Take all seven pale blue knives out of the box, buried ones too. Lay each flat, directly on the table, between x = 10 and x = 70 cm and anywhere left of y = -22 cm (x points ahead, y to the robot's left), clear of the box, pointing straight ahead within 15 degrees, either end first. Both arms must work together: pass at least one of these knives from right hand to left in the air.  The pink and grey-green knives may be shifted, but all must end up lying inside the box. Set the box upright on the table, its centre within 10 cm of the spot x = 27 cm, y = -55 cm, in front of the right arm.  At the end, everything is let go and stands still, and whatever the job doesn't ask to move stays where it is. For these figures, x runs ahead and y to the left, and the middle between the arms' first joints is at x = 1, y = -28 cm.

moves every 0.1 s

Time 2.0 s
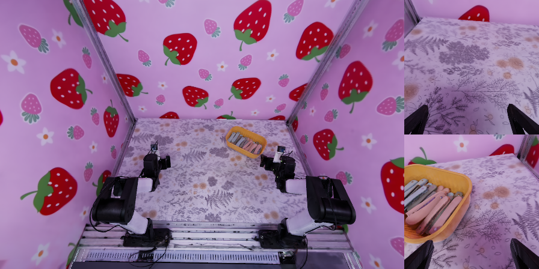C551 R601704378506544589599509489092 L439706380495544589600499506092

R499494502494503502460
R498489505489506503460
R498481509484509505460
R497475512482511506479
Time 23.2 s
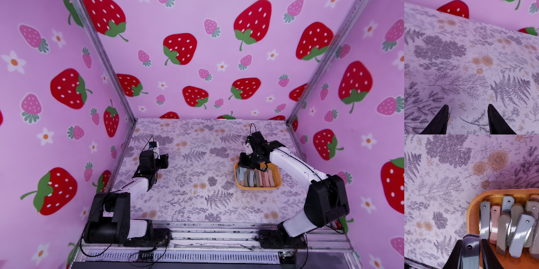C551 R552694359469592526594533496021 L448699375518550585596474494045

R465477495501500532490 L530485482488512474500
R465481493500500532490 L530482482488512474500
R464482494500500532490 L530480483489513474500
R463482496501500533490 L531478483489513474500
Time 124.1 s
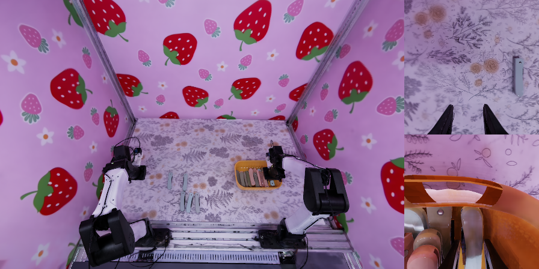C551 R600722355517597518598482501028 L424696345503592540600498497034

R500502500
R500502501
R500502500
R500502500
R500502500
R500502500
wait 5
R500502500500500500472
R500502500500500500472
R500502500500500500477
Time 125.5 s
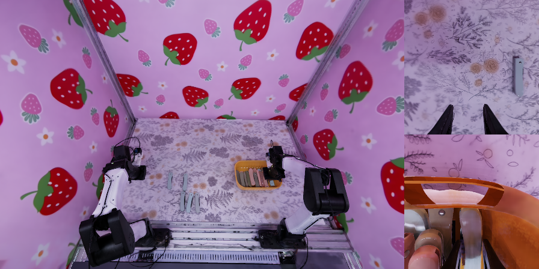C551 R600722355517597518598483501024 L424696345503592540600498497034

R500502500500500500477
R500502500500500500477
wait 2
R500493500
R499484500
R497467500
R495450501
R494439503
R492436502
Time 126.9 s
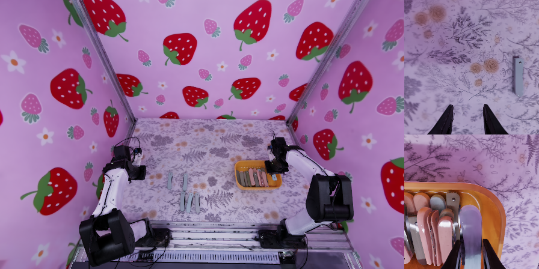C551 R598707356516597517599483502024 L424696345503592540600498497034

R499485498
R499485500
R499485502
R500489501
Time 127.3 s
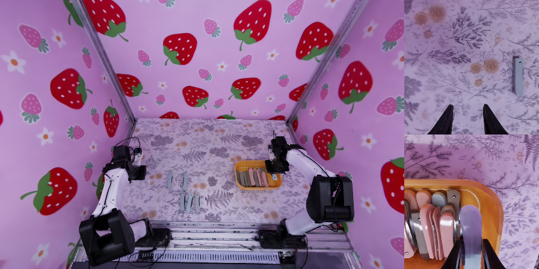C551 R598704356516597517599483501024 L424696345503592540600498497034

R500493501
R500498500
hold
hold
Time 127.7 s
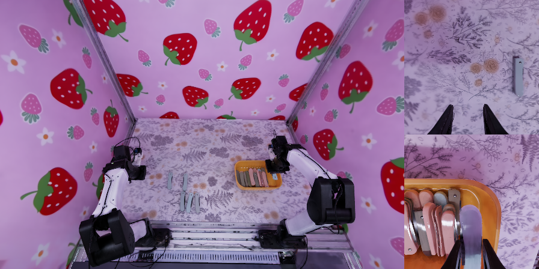C551 R598703355516597518599483501024 L424696345503592540600498497034

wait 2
R486499500
R471499499501500501490
R465499498
R463499496500502503490
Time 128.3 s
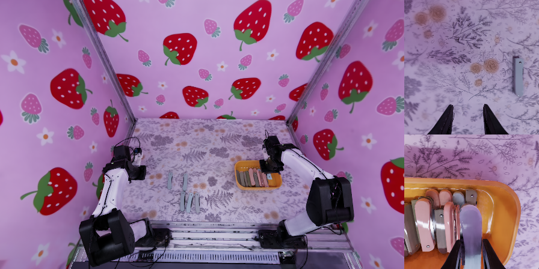C551 R588702355515597520599484504024 L424696345503592540600498497034

R464499495499504503490
R460499495499504503490
R470502495498504502490
R471506494497504501490
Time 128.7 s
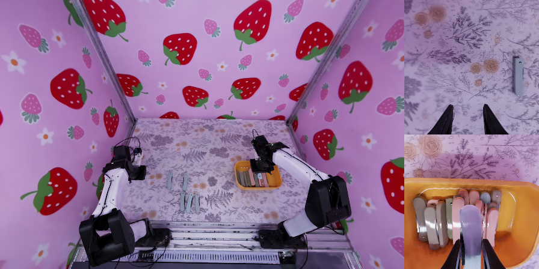C551 R576700355512597522599487503024 L424696345503592540600498497034

R469507494496505501490
R461506494497504501490
R470506495497503501490
R472506495497504501490
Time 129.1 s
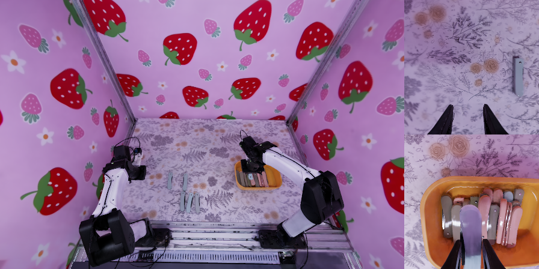C551 R564699354510597521599489503024 L424696345503592540600498497034

R470506494497504501490
R461506494497503501490
R469506494497503501490
R471508495497504500490
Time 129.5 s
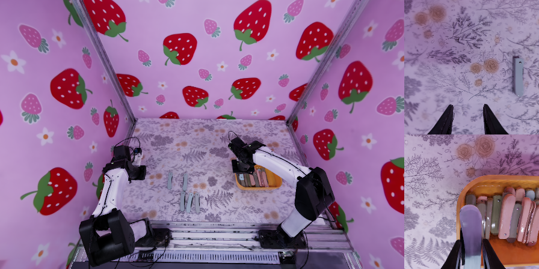C551 R552699353508597522600492503024 L424696345503592540600498497034

R470509494496504500490
R462509494496503501490
R470509494497502500490
R472511494497503500490
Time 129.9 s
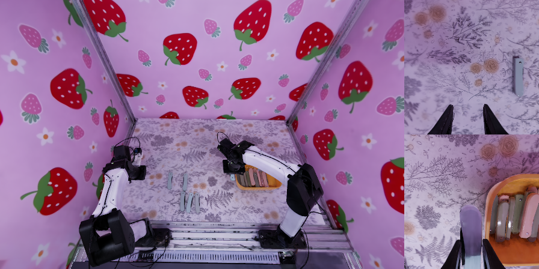C551 R540699353506597522600494502024 L424696345503592540600498497034

R470513494496503500490
R462515494496503501490
R470515494496502500490
R471517493496503500490
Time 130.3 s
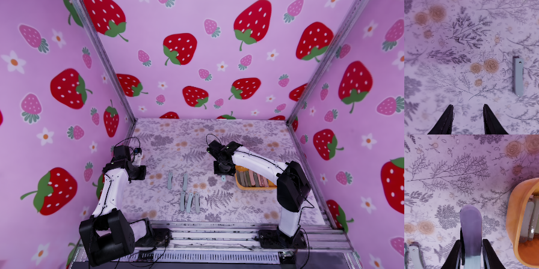C551 R529700352504598521600496502024 L424696345503592540600498497034

R469517494496503500490
R461519494497502501490
R470518494497502500490
R471519493496502500490
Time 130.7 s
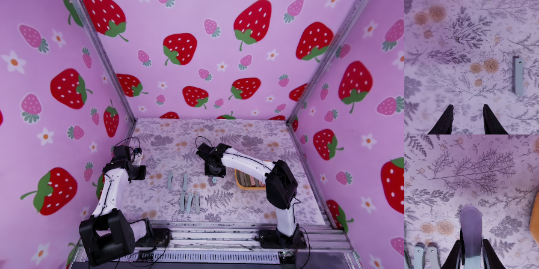C551 R517703351502598521600498501024 L424696345503592540600498497034

R469519495497502500490
R461520496497502501490
R471520493496501499490
R472521492496501499490
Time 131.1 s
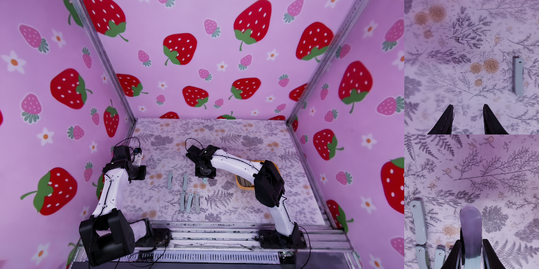C551 R505705351499598522600501501024 L424696345503592540600498497034

R471521493496502499490
R464521494496502499490
R472521493496501499490
R477529491496501498490
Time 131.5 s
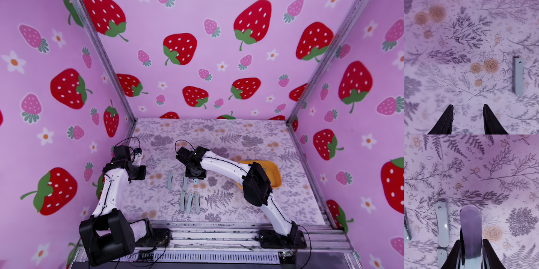C551 R493707350496597522600504500024 L424696345503592540600498497034

R480536491495501497490
R484534494496502497490
R491538495496501497490
R501540495496501497490
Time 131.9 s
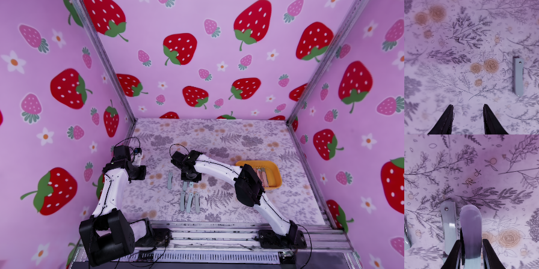C551 R488713349497598521600504499024 L424696345503592540600498497034

R502533497497501498490
R504530497497500497490
R503524498497500497490
R503522498497500497490
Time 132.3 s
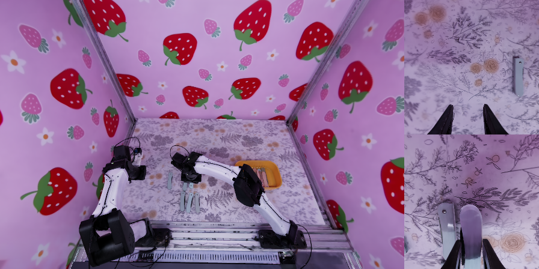C551 R488716349496598521600504499024 L424696345503592540600498497034

R504522497497500497514
R504521497497500497508
R505519497497500497506
R504513498498500497500
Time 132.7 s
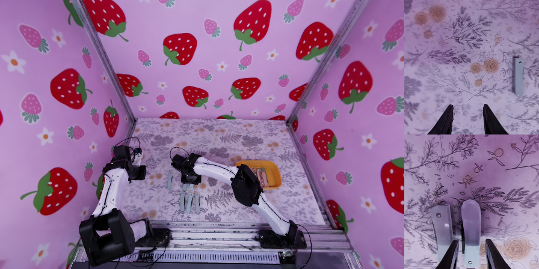C551 R488720349498598519600502499031 L424696345503592540600498497034

R503507499
R502501500
R501498501
R501498501
R501498501
R501487501
R501475501
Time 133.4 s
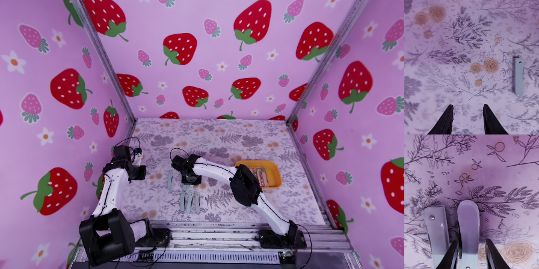C551 R489721348499598518600501499031 L424696345503592540600498497034

R511464501
R519456502
R534461501
R543462503
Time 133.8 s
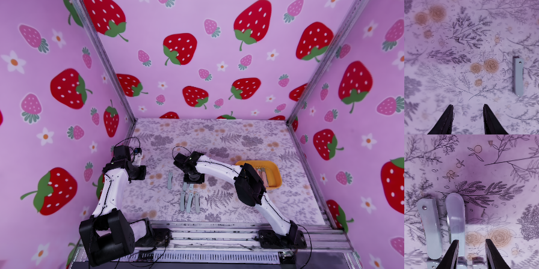C551 R495716347502599516600498499031 L424696345503592540600498497034

R546466505502499502500
R528473507503499504500
R524477507504498504500
R526479506504497504500
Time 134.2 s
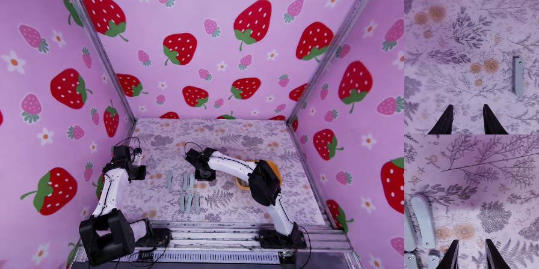C551 R508711348504599516600497497031 L424696345503592540600498497034

R536478505503497503500
R526476506504498504500
R526474509505498505500
R528477507504498505500
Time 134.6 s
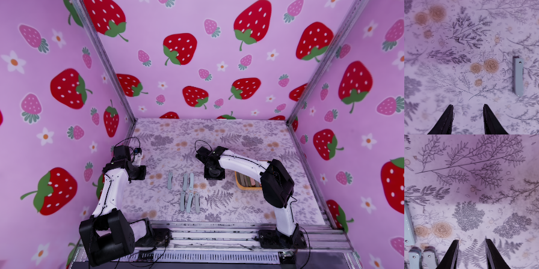C551 R519708348503599516600497497031 L424696345503592540600498497034

R537479505503498503500
R527480506503498503500
R527480507504498503500
R530482505504497503500
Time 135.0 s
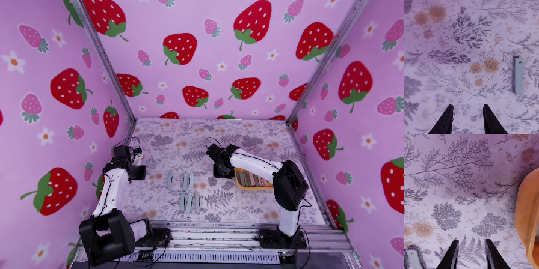C551 R530706349504599516600497497031 L424696345503592540600498497034

R539482502503497502500
R529482504504497503500
R528483506504497503500
R530486505504496503500
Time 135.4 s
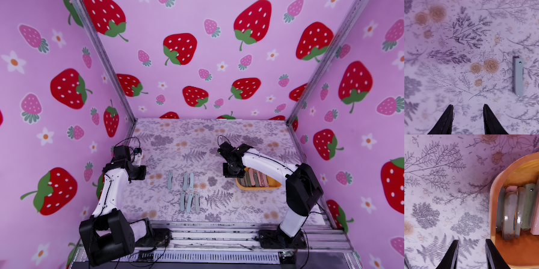C551 R542704349504599517600497497031 L424696345503592540600498497034

R538488503503497502500
R530487504503497502500
R528487505504496502469
R531489505503496502469
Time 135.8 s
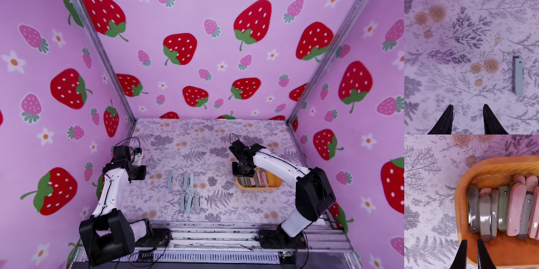C551 R553703350504599517600497497005 L424696345503592540600498497034

R539491503503496502489
R530490504503497502500
R528490504504496502500
R527491504504495501500
